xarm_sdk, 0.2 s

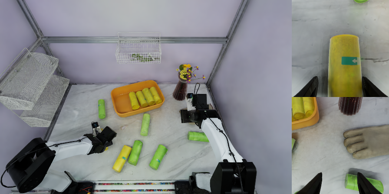R 336 -296 167, 55 4 -83, 7 -100 0, 57. L 256 203 24, 51 23 -83, 39 -92 -2, 69. Camera -114 -58 883, 63 -1 -77, -1 -100 0
right.set_servo_cartesian([335.7, -296.2, 167.4, 179.8, -33.6, 4.3])
right.set_gripper_position(519)
left.set_servo_cartesian([255.6, 202.9, 23.8, -178.6, -34.1, 22.3])
left.set_gripper_position(622)

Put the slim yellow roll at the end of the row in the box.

right.set_servo_cartesian([335.7, -296.2, 167.3, 179.8, -33.6, 4.4])
right.set_gripper_position(524)
left.set_servo_cartesian([260.5, 198.2, 24.0, -179.3, -34.5, 22.6])
left.set_gripper_position(624)
